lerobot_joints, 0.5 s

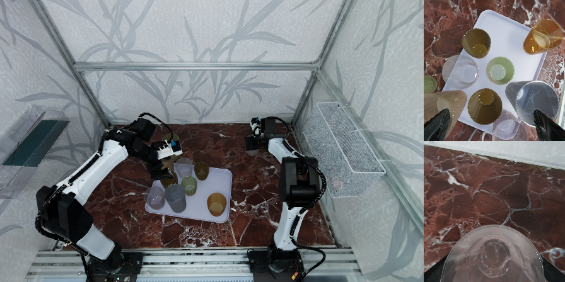R joints 0 113 82 -20 -9 -10, 516 -279 107, 63 16 -76, 24 -97 -1, 82. L joints -21 94 89 -67 26 49, 305 109 207, 8 -50 -86, -96 -26 6, 95. Camera -118 -60 883, 64 -1 -77, -1 -100 0
{"right_j1.pos": 0.3, "right_j2.pos": 112.5, "right_j3.pos": 82.0, "right_j4.pos": -19.5, "right_j5.pos": -8.9, "right_j6.pos": -10.2, "right_grip.pos": 86, "left_j1.pos": -20.7, "left_j2.pos": 94.1, "left_j3.pos": 88.8, "left_j4.pos": -67.2, "left_j5.pos": 26.0, "left_j6.pos": 48.5, "left_grip.pos": 100}

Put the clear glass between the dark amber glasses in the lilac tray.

{"right_j1.pos": 15.2, "right_j2.pos": 93.8, "right_j3.pos": 59.2, "right_j4.pos": -12.7, "right_j5.pos": -13.2, "right_j6.pos": -14.7, "right_grip.pos": 79, "left_j1.pos": -18.5, "left_j2.pos": 108.1, "left_j3.pos": 102.2, "left_j4.pos": -58.2, "left_j5.pos": 4.0, "left_j6.pos": 6.5, "left_grip.pos": 100}
